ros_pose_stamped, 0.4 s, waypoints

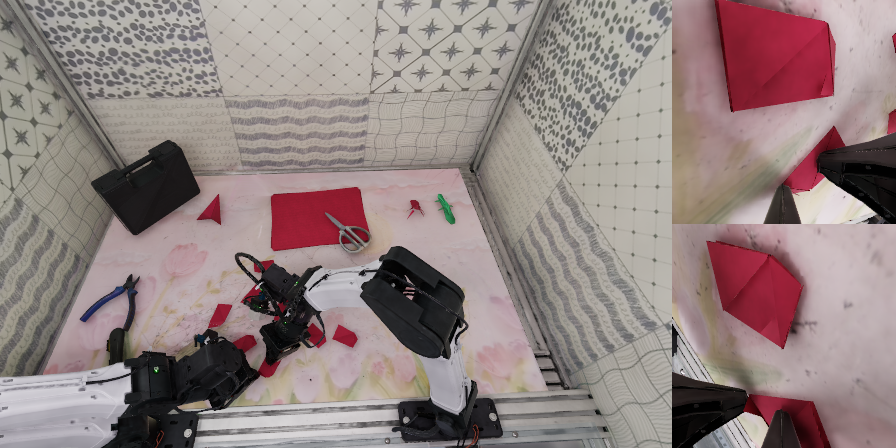R 131 64 15, -40 50 -77, 48 -61 -64, 0. L 99 98 18, 29 -46 -84, 47 -69 55, 0. Camera -106 -68 794, 62 -3 -79, -5 -100 0
right_pose: {position: {x: 0.1310, y: 0.0643, z: 0.0146}, orientation: {x: -0.889, y: -0.308, z: 0.115, w: 0.318}}
right_gripper: {position: 0.0000}
left_pose: {position: {x: 0.0987, y: 0.0983, z: 0.0175}, orientation: {x: 0.916, y: 0.279, z: 0.077, w: 0.276}}
left_gripper: {position: 0.0000}

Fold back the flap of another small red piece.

right_pose: {position: {x: 0.1261, y: 0.0465, z: -0.0093}, orientation: {x: -0.908, y: -0.294, z: 0.129, w: 0.271}}
left_pose: {position: {x: 0.1065, y: 0.0940, z: 0.0135}, orientation: {x: 0.917, y: 0.269, z: 0.081, w: 0.282}}
